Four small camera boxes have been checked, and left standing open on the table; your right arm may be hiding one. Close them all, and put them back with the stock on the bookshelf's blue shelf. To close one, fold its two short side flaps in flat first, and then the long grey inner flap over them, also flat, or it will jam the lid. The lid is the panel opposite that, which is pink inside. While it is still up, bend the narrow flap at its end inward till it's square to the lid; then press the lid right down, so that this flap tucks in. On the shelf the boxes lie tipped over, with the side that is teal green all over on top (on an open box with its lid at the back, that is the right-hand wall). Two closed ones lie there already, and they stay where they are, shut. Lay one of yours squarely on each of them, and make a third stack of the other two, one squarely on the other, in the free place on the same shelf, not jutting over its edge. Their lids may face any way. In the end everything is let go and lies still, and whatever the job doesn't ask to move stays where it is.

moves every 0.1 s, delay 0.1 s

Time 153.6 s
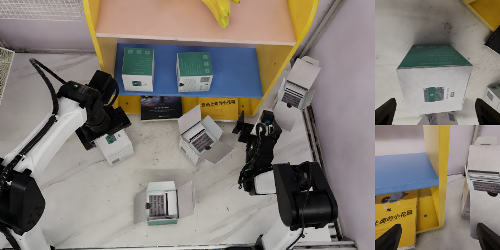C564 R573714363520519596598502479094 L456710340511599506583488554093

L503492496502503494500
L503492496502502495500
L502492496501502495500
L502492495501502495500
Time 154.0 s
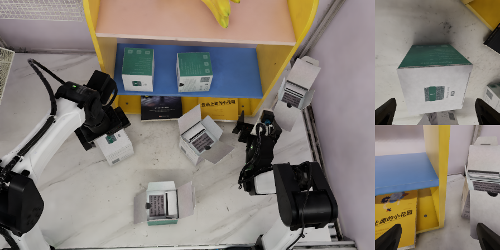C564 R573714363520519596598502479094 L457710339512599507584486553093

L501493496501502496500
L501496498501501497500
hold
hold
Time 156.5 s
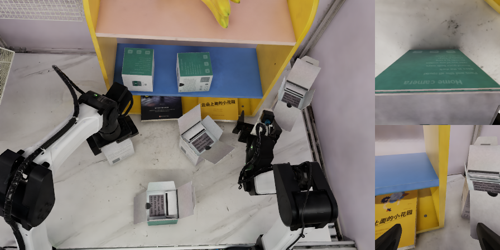C564 R573714363520519596598502479094 L459724339498600505586499551093

L497512500499498505500
L498510500499498505500
L497510499498498505488
L497510499498498505488
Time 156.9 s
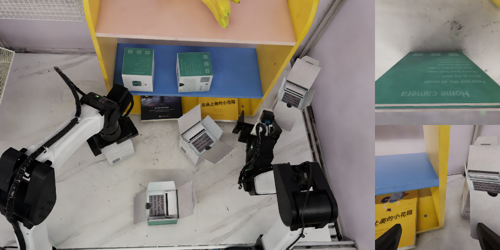C564 R573714363520519596598502479094 L458725339497600506586500552089

L498508499498499504493
L499507500499499503500
L499507500499499503500
L499507500
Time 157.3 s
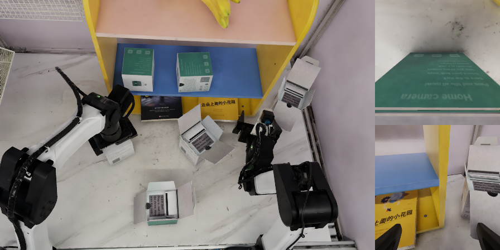C564 R573714363520519596598502479094 L458725339496600506585500552085

L499507500499499502484
L498507499498499502484
L498507499498499502486
L498507499498499501488
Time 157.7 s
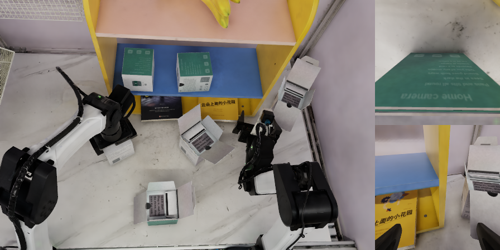C564 R573714363520519596598502479094 L458725339495600506585501552081

L499507499499500501488
L499507499499500501488
L499491500506500505490
L499475501513501509490
L502465505520503510490
L503456509525505509490
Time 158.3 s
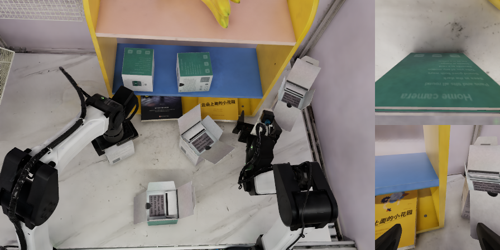C564 R573714363520519596598502479094 L460724339488599512586504551081

L504449514529506507490
L505442519532507505490
L507439523535507503490
L507439524535508503490
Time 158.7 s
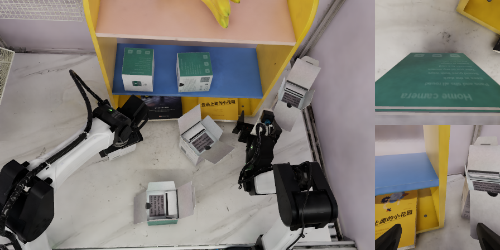C564 R573714363520519596598502479094 L462716340482593532590502544081

L507439524535509504490
L508437525535509504490
L509435525536509503490
L510432525537509503490
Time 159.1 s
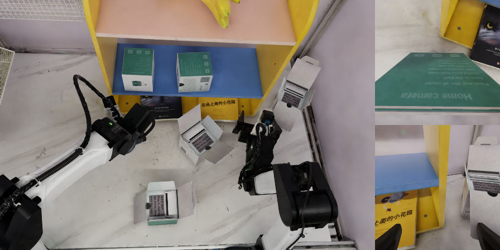C564 R573714363520519596598502479094 L464709343480581555594499535081

L510430525537509502490
L511428525538509502490
L510427524537508501490
L510426523537508501490
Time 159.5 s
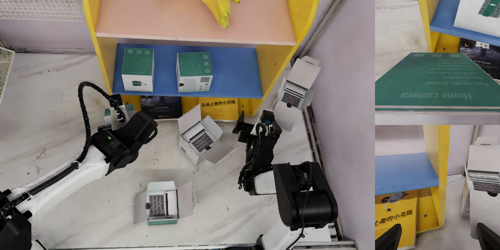C564 R573714363520519596598502479094 L467701347483565574597499524081

L510424522536507499490
L510422520536507499490
L508428517530505496490
L508426515531505496490
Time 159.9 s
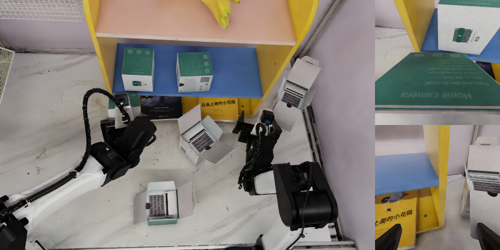C564 R573714363520519596598502479094 L470695351487549586599502514081

L508424514532505495490
L508422512533506495490
L506426509529504494490
L506423509530504493490
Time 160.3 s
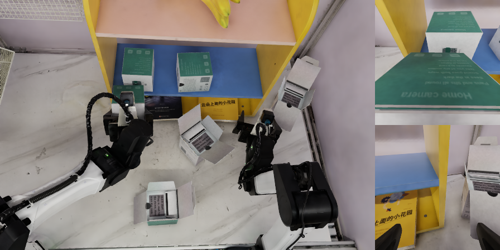C564 R573714363520519596598502479094 L472690354491535593600506507081

L506421508531505493490
L504428505527504492490
L504427505528505493490
L505426506529506493490
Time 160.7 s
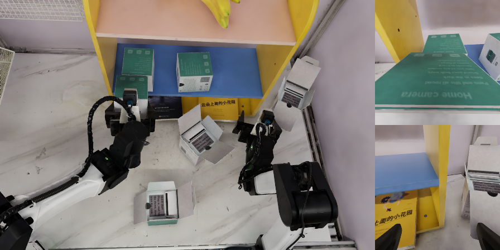C564 R573714363520519596598502479094 L474684356494523597600507504081

L507425506531508494490
L506434504527507494490
L503443502521505493490
L500449499517504492490
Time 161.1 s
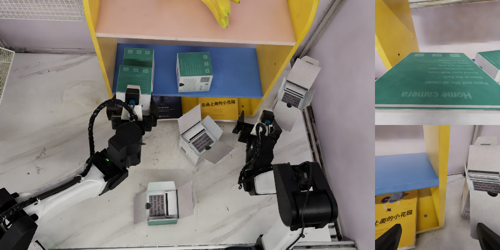C564 R573714363520519596598502479094 L476676358499508600600509500081

L499453499515503492490
L499455498514503492490
L499457498513503492490
L498459498512503492490
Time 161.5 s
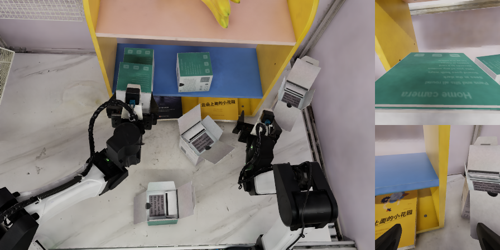C564 R573714363520519596598502479094 L476674359500504600600509500081

L498463497511502492490
L498467497510501492490
L499473497508501493490
L500483498505501495490
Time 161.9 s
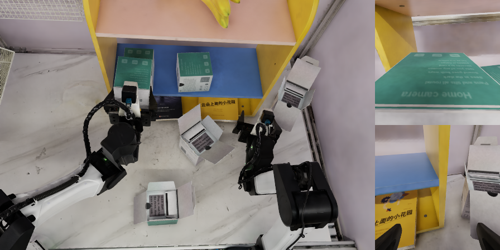C564 R573714363520519596598502479094 L476667358502496600600504499081

L501493499
L501498501
hold
hold
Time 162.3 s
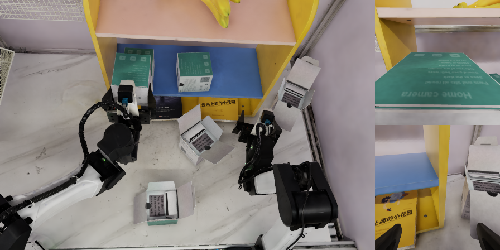C564 R573714363520519596598502479094 L476664358502494600600502498081

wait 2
L501503515
L501505528498499500490
L502509540
L505520544496500502490
L507527543494502503490
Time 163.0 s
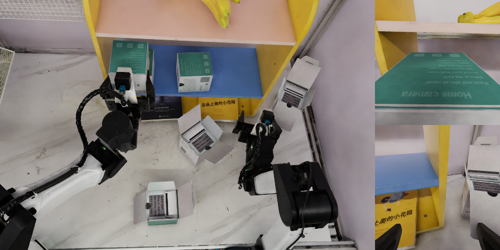C564 R573714363520519596598502479094 L474660368499490600600499501081

L508529542494502503490
L508526538495502502490
L508525534495502502490
L507523522496502502490
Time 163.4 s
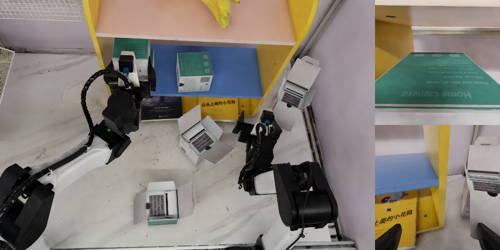C564 R573714363520519596598502479094 L475664380500492600600500500081

L506523519496502502490
L506523518496501501490
L505522519496501501490
L504525516496501501490
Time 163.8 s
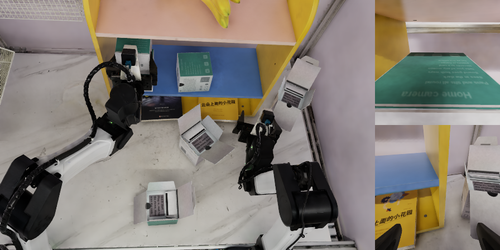C564 R573714363520519596598502479094 L476666385501493600600501499081

L503527511496501501490
L504527509496500501490
L504523507
L503521506
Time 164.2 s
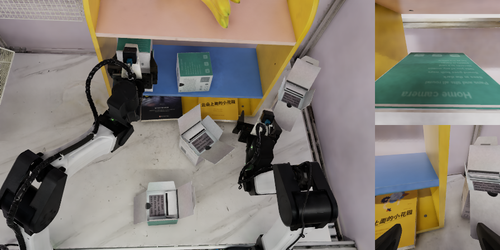C564 R573714363520519596598502479094 L476669387501495600600502499081

L502520504
L502520504
L502519504
L502518503
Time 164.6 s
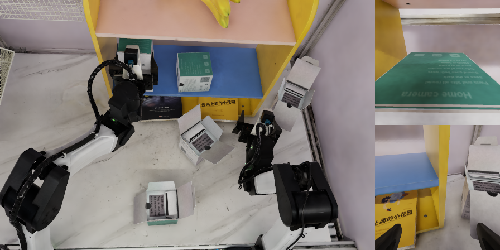C564 R573714363520519596598502479094 L476671388501495600600502499081

L501518503
L501518503
L501518503
L501518503
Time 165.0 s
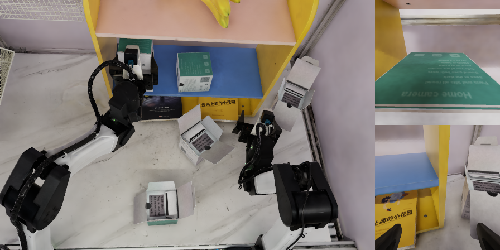C564 R573714363520519596598502479094 L476671388501494600600501499081

L501517502
L501516501497500502490
L500515501497500502490
L500515500496500503490
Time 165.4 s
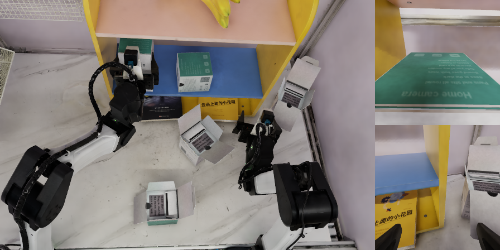C564 R573714363520519596598502479094 L476672389501493600600499499081

L500514500496500503490
L500514500496500503490
L500513500496500503490
L500513500496500503490
L500513500496500503490
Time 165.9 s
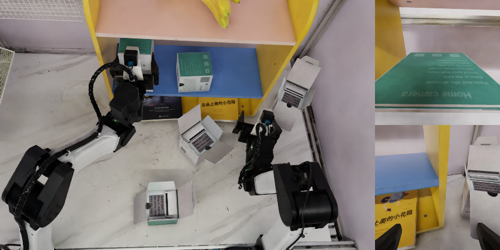C564 R573714363520519596598502479094 L476672389501493600600499499081

L500512500496500502490
L500512500496500502490
L500512500496500502490
L500512500496500503490
L500511500496500503490
L500511500496500502490
L500511500497499502490
L500510500497499502490
L500510500497500502514
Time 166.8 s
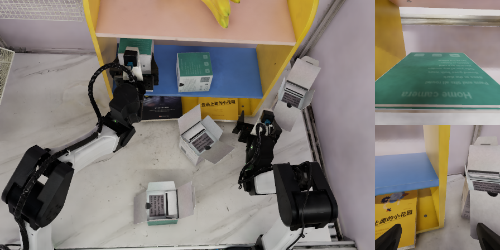C564 R573714363520519596598502479094 L476672389502492600600499498081

L501510500496500502500
L501509501497500502496
L501490501503500498488
L501474501508500495494
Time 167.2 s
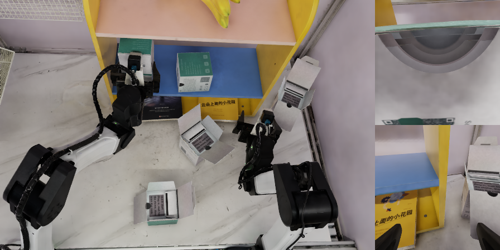C564 R573714363520519596598502479094 L477682388502503600600505497085

L500475501508500495500
L500475501508500496500
L500475501507500496500
L500476501507500496510
L500476501507500496510
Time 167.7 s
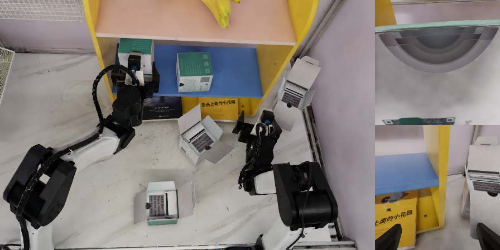C564 R573714363520519596598502479094 L477681388502502600600505497087

L500478500507500496507
L499493499
L499506498
L499509499496500502500
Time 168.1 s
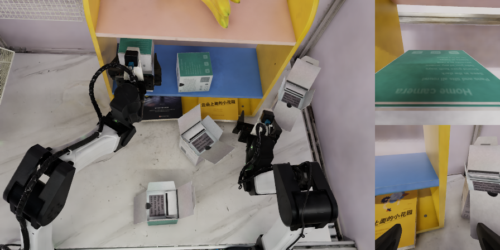C564 R573714363520519596598502479094 L477673389502493600600499498093

L499509493496500503500
L499509487496500503500
L498507482497500502500
L498501479
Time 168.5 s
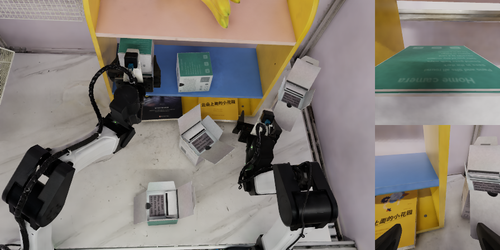C564 R573714363520519596598502479094 L476676387502495600600500498093

L500497476
L500495473
L499495465499500501500
L498496458499502501500
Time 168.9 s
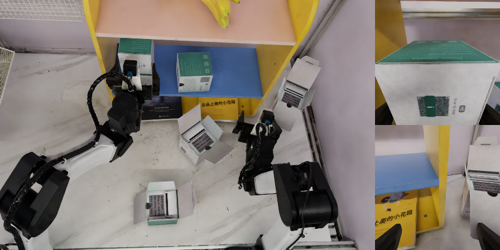C564 R573714363520519596598502479094 L476675380503497600600501497093

L499496464
L499501464499507503500
L500508462497512506500
L501512465496512507500
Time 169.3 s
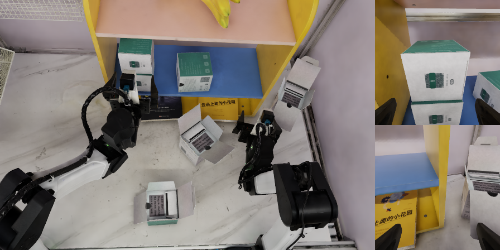C564 R573714363520519596598502479094 L474675368507498600600503493093

L507511463496517507500
L511515461495520508500
L510520466494518509500
L511521464493520510500
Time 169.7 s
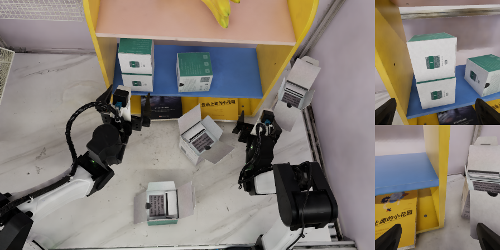C564 R573714363520519596598502479094 L474676357521501598597508479093

L511523461493521510500
L509523465493519510500
L509524463493520510500
L510526460492521511500
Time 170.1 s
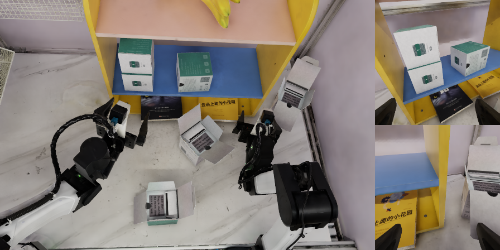C564 R573714363520519596598502479094 L475678348535506594593512465093

L509527464492519510500
L508527461492520510500
L509530459491521511500
L506531463491518510500
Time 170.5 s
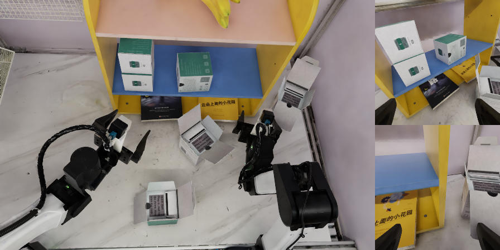C564 R573714363520519596598502479094 L477682336552513584583517446093

L506531461491519511500
L506533459490520512500
L504532463491518511500
L504533460491519511500
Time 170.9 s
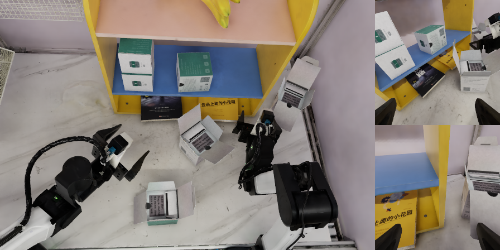C564 R573714363520519596598502479094 L478685326563520575573520434093

L504537457490520512500
L503535461490517511500
L504535459490518511500
L505538456489520512500
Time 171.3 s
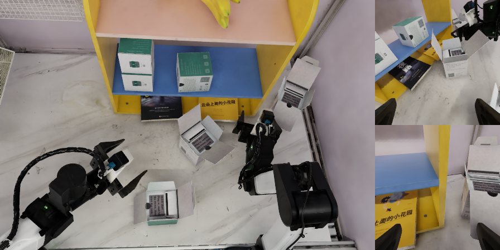C564 R573714363520519596598502479094 L478691316572529563559522422093

L504537459490518511500
L504538456489519511500
L504537457490518511500
L503536457490518511500
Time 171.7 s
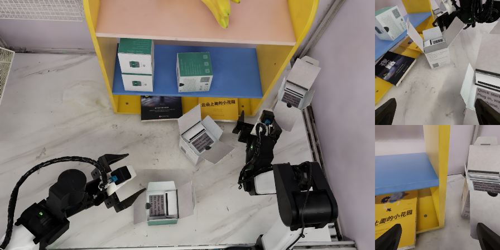C564 R573714363520519596598502479094 L480697305578539549544521413093

L502529467491513509500
L500526472492511508500
L500525474493510507500
L500523475493510506500
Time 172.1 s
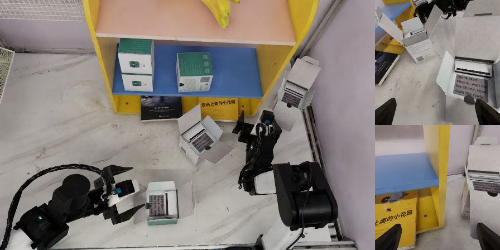C564 R573714363520519596598502479094 L480702298580546539534520408093

L500522476493510506500
L500520479494509505500
L500519480494508505500
L500518480494507505500
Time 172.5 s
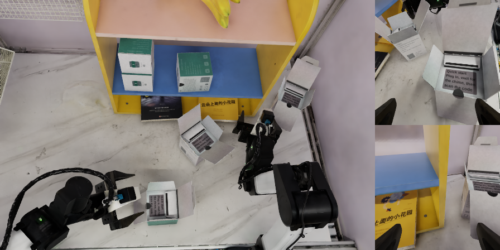C564 R573714363520519596598502479094 L481705294581549533527518406093

L499518480494507505500
L499517481494507504500
L498516485495506504500
L498514487495505503500
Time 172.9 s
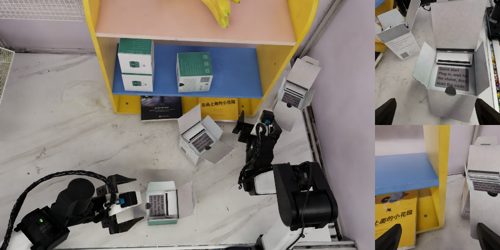C564 R573714363520519596598502479094 L481706292581551529524517404093

L498513488496504503500
L498512489496503502500
L498512489496503502500
L499512490496503502500
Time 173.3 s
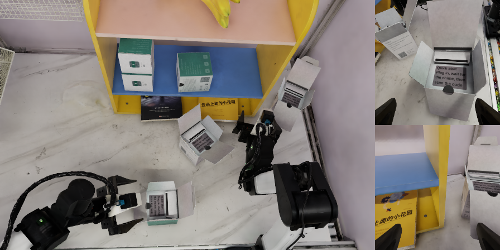C564 R573714363520519596598502479094 L481707291581551528523517404093

L499510492496503502500
L500506494497502502500
L500504497
L500503499
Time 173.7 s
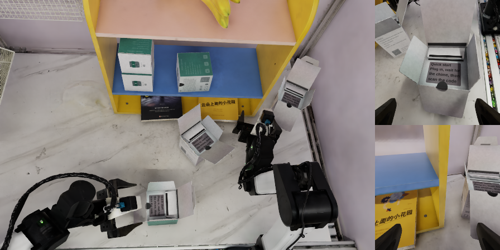C564 R573714363520519596598502479094 L481709289581554524520514403093

hold
hold
L500498501
L500498501
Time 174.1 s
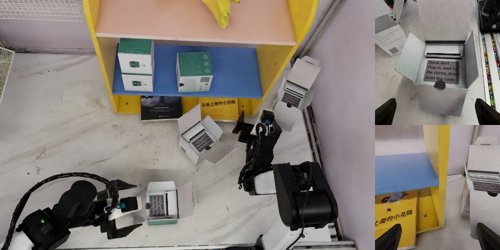C564 R573714363520519596598502479094 L481710288580555524519514403093

L500498501
L500498501
L500498501
L500498501
L500498501
L501498501
L501498500
L501498501
L500498501
L500498501
L500498501
L507504500
L513511500500501499500
L518517500
L519521502
L512517505
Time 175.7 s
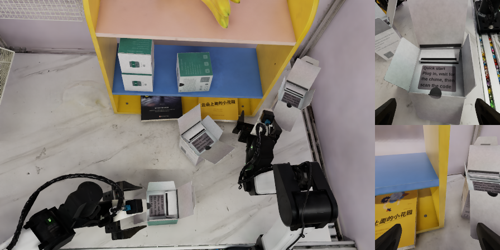C564 R573714363520519596598502479094 L485714287580556520515513402093

L507507511502497498500
L504499515503497497500
L502501515502497498500
L503503510497501498500
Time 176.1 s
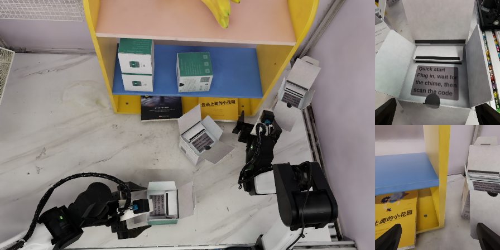C564 R573714363520519596598502479094 L487717289580556521517513402093

L506504507494505498500
L509504504491508497500
L510502503491509496500
L512503500493508496500
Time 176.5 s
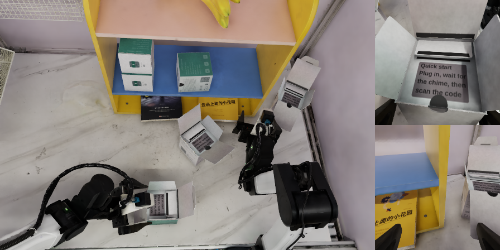C564 R573714363520519596598502479094 L488720291581558512512503401093

L513505498496507496500
L514507497497505497500
L515508496498505497500
L512503498499504497500
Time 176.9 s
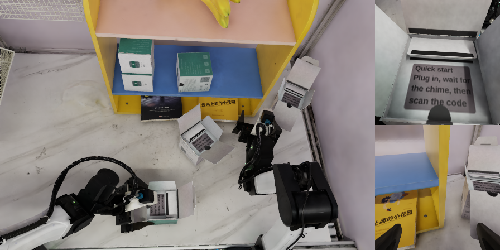C564 R573714363520519596598502479094 L490724290581558505508498400093

L509499499500502496500
L507495501500501496500
L506495500500501497500
L504498499499501498488
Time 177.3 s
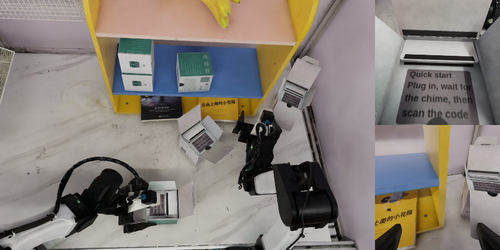C564 R573714363520519596598502479094 L492724290582557505507498400093

L504498499499501498488
L503499500499501499493
L502499500
L502499499
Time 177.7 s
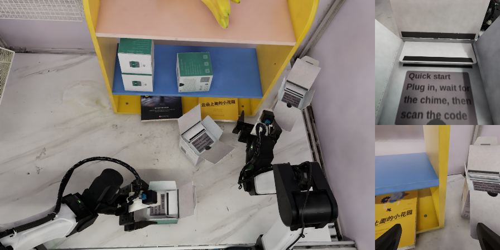C564 R573714363520519596598502479094 L493724290583556504506498400084

hold
L501499499499500499485
L500499499500500499485
L500499499500500499488
